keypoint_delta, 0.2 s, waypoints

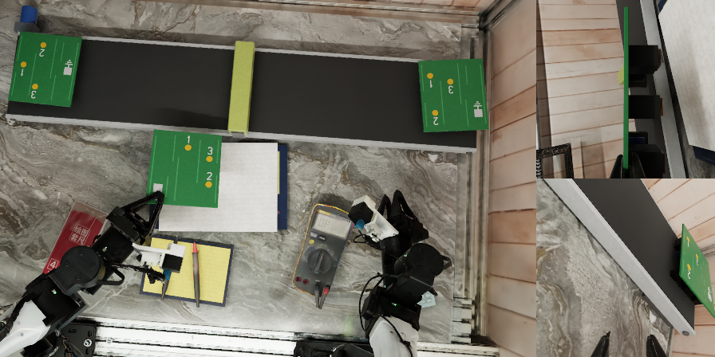R 233 900 60, 7 46 89, 64 -70 31, 26. L -211 832 57, 58 29 76, -17 96 -24, 3. Camera 981, -1 99 11, 100 1 0

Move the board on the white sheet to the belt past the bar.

R530493522493481513490466512 L463490542507482503504490498
